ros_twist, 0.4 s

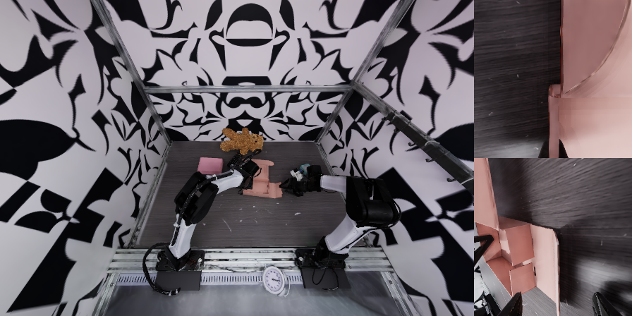R 333 -216 40, 24 70 -68, -12 -67 -73, 59. L 364 15 30, 35 -8 -93, -14 -99 3, 5. Camera -48 65 802, 62 -1 -78, -1 -100 0

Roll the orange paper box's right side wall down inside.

right_twist: {linear: {x: 0.005, y: 0.052, z: -0.010}, angular: {x: 0.09, y: 0.02, z: -0.02}}
right_gripper: {position: 0.060}
left_twist: {linear: {x: 0.000, y: -0.001, z: 0.000}, angular: {x: 0.00, y: 0.00, z: 0.00}}
left_gripper: {position: 0.002}
